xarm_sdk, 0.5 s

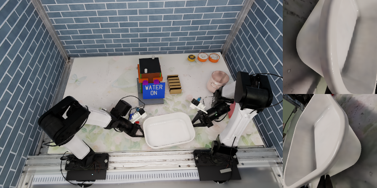R 158 -221 49, -30 86 -42, 70 -11 -71, 0. L 120 34 28, -26 -77 -58, -53 -38 76, 0. Camera -179 35 836, 57 0 -82, -3 -100 -2
right.set_servo_cartesian([158.2, -221.1, 49.0, -120.9, -34.4, 37.9])
right.set_gripper_position(0)
left.set_servo_cartesian([120.5, 34.4, 28.4, 127.3, -18.1, -31.9])
left.set_gripper_position(0)

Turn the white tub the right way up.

right.set_servo_cartesian([145.3, -216.7, 47.0, -119.2, -33.8, 38.7])
left.set_servo_cartesian([138.7, 18.1, 43.6, 127.0, -25.5, -32.0])
